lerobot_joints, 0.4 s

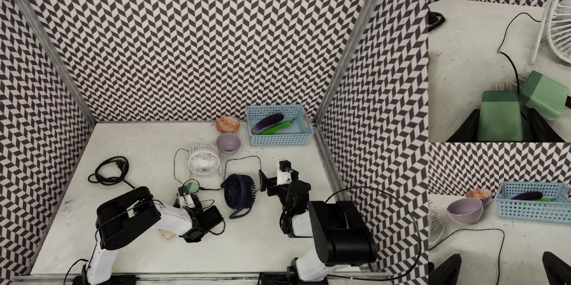R joints 0 89 13 65 -11 -2, 367 -271 118, 96 20 -20, 20 -98 0, 95. L joints -61 120 55 -11 -65 -74, 300 73 14, 84 34 -43, 37 -93 -1, 54. Camera -115 -55 875, 64 1 -77, 0 -100 -1
{"right_j1.pos": 0.2, "right_j2.pos": 89.2, "right_j3.pos": 13.1, "right_j4.pos": 64.9, "right_j5.pos": -11.4, "right_j6.pos": -2.1, "right_grip.pos": 100, "left_j1.pos": -61.5, "left_j2.pos": 120.1, "left_j3.pos": 55.3, "left_j4.pos": -10.6, "left_j5.pos": -64.6, "left_j6.pos": -73.6, "left_grip.pos": 57}

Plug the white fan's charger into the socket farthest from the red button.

{"right_j1.pos": 0.2, "right_j2.pos": 89.2, "right_j3.pos": 13.1, "right_j4.pos": 64.9, "right_j5.pos": -11.4, "right_j6.pos": -2.1, "right_grip.pos": 100, "left_j1.pos": -61.5, "left_j2.pos": 120.1, "left_j3.pos": 55.2, "left_j4.pos": -10.4, "left_j5.pos": -64.6, "left_j6.pos": -73.6, "left_grip.pos": 15}
